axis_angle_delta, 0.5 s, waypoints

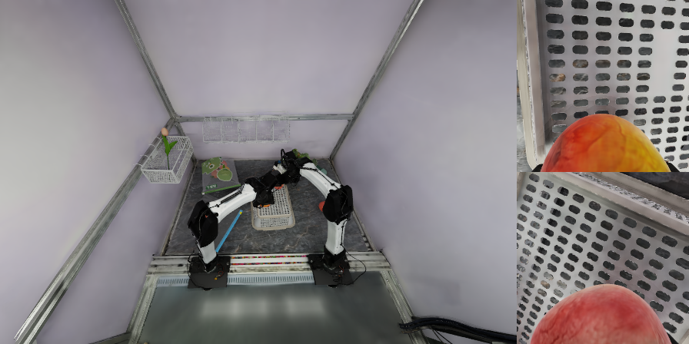R 400 -73 150, 13 41 -90, 47 -83 -31, 67. L 277 19 145, 23 -17 -96, 7 -98 19, 66. Camera -115 66 884, 64 -2 -77, -2 -100 0

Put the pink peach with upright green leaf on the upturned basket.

right position: 0.4 -0.1 -0.5; rotation: -0.72 -0.42 -0.55 0.7; gripper: 5.2
left position: 0.0 -0.1 0.1; rotation: -0.89 -0.42 -0.19 0.3; gripper: 5.2
